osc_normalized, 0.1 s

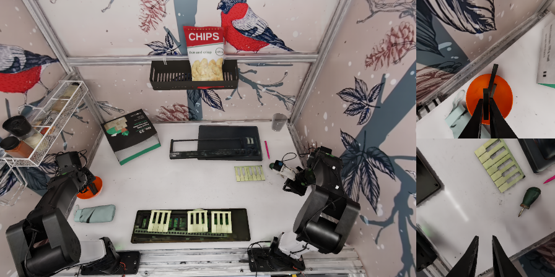R 249 -385 112, 19 28 -94, 82 -57 0, 20. L 282 482 115, 38 46 -80, 77 -64 0, 9. Camera -131 -52 874, 65 -1 -76, -2 -100 0

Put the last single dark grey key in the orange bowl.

[0.000, 0.000, 0.000, 0.000, 0.000, 0.000, 0.56, 0.000, 0.002, -0.059, 0.000, 0.000, 0.000, 0.93]
